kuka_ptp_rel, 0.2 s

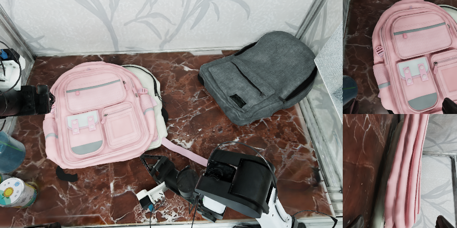R joints 61 123 25 88 8 -90, 223 53 60, 60 78 -18, 10 15 98, 79. L joints 5 77 86 -64 2 2, 329 325 284, 56 2 -83, 4 -100 0, 89. Camera -7 -26 789, 48 0 -87, -4 -100 -2

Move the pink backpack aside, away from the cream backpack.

R: PTP_REL {A1 4.25, A2 2.12, A3 6.35, A4 -4.25, A5 9.18, A6 1.68}
R: GRIP(76.5)
L: GRIP(89.0)
